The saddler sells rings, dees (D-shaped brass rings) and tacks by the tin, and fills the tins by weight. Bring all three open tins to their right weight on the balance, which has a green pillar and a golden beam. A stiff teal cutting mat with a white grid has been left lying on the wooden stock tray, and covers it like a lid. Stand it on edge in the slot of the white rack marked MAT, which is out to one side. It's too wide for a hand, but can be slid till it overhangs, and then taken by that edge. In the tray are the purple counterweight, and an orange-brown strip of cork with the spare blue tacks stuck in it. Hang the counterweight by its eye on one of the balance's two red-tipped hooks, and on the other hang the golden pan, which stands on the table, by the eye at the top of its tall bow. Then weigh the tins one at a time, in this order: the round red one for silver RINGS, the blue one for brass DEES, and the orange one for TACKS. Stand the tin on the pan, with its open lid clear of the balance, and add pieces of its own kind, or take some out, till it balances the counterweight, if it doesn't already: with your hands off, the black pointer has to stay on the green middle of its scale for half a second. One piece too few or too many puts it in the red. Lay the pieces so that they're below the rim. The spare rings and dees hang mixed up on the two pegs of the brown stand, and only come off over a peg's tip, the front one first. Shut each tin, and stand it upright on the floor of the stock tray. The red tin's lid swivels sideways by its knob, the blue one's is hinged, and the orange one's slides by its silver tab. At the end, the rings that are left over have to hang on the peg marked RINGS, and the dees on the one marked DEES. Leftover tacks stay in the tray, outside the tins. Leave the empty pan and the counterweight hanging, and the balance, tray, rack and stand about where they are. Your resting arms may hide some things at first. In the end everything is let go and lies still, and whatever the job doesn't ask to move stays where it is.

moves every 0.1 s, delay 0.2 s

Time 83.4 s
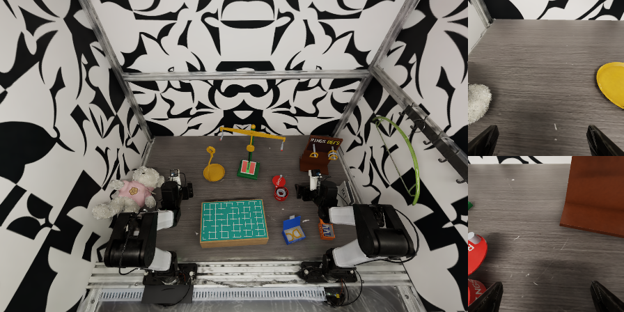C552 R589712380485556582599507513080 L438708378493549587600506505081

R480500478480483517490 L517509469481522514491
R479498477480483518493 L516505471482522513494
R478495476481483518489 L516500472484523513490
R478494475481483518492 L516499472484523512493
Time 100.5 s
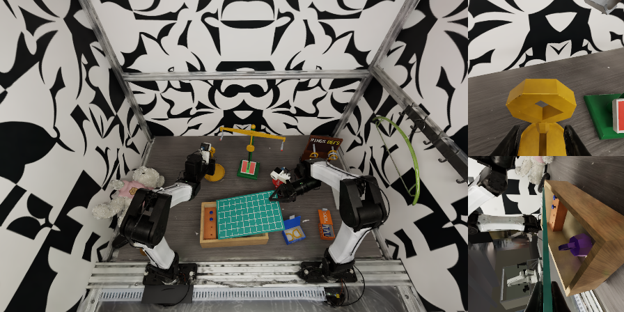C552 R538683344409529469525596516005 L475690405528535589595500470040

R519459491496513501496 L502495506
R519459488494515502496 L502495504
R517459487493514504496 L502495504
R519453487497516505496 L502495504
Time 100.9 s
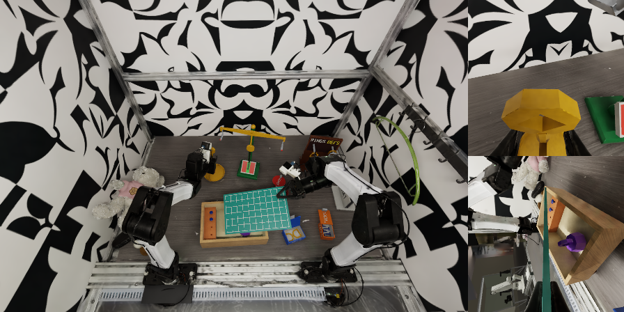C552 R546675344410541482535590526005 L475690406528535589595500470040

R520453485497517505496 L502495504
R515459486495515507496 L502495503
R515459484497516507496 L501497502
R516459484498517506496
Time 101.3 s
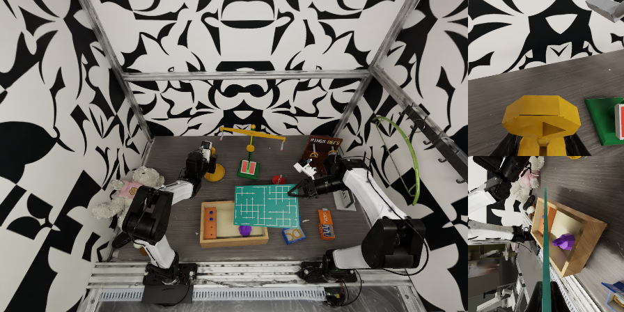C552 R556666342413549503547583530005 L476688407528534590595500470040

R520458484500519505496
R520456483503519504496
R518458483504519503496
R517461484504518503496
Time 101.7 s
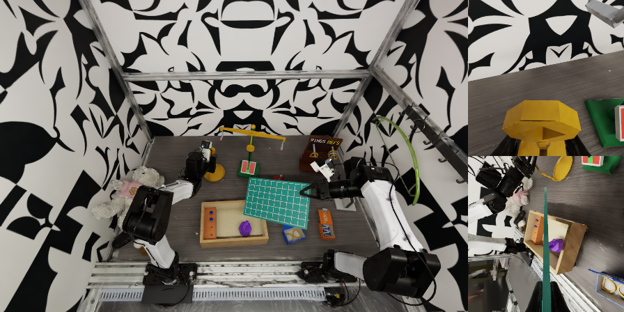C552 R565660340419554522558576528005 L476689408528534590595500470040

R516466484505518502496
R515469485505517502496
R514473486507516500496
R513474487508515499496
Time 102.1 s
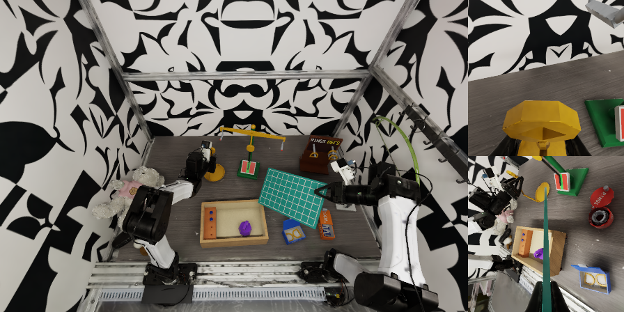C552 R576654338433560544573566520005 L476688408528534590595500470040

R514477489509514498496
R515479490510513497496
R517482493511513496496
R517484494511511495496
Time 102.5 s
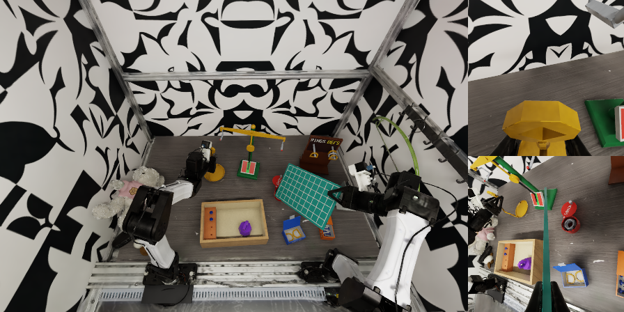C552 R588652334456565562586551506005 L476688408528534590595500470040

R518486497513510494496
R520488499513509493496
R523490503514508492496
R527493507515507491496
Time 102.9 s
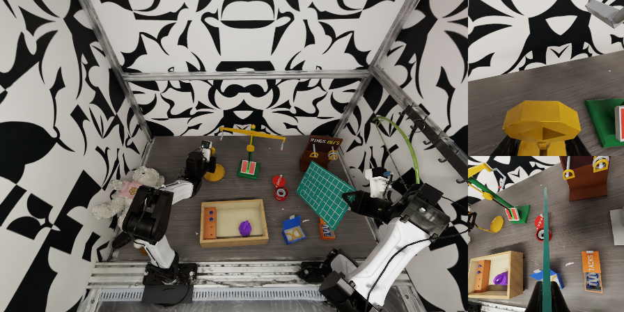C552 R599651332480566572593536493005 L476688408528534590595500470040

R516491508514502494496
R518489511515501493496
R522488514517501492496
R521489515517501494496
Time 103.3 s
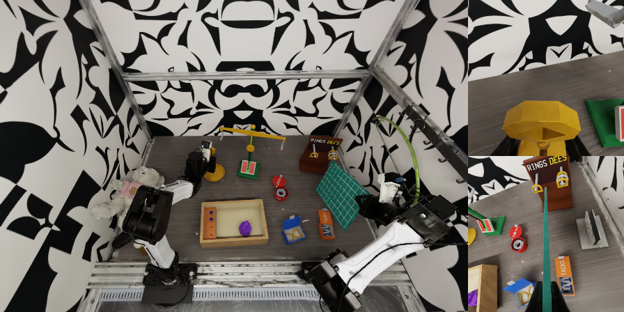C552 R609654332494565576596525486005 L476688408528534590595500470040

R523488518518499493496
R525486522520497492496
R522485521520497493496
R523485525522495493496
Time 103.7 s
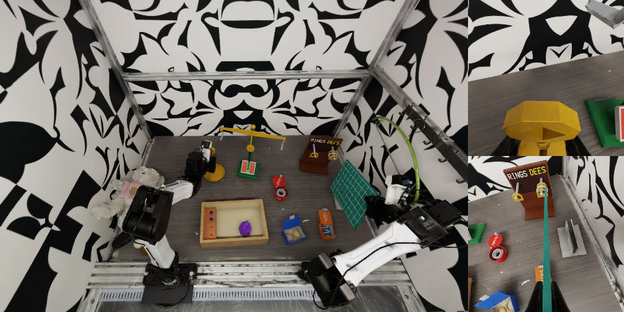C552 R622658334509560579597513480005 L476688408528534590595500470040

R524484529523494492496
R520483528522493494496
R517485530524491494496
R512486530525489494496
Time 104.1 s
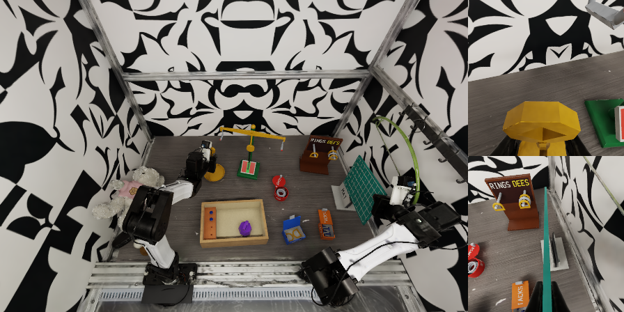C552 R631661338516553583597505478005 L476688408528534590595500470040

R508489529524488495496
R501482525521488495496
R494480520518488496496
R488482515515488498496
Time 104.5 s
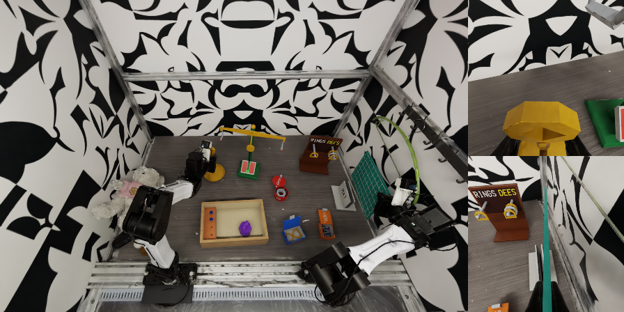C552 R640667343519542589598502478005 L476688408528534590595500470040

R485488511512488501496
R483490509510488502496
R482491509510488503496
R482492508509488503496
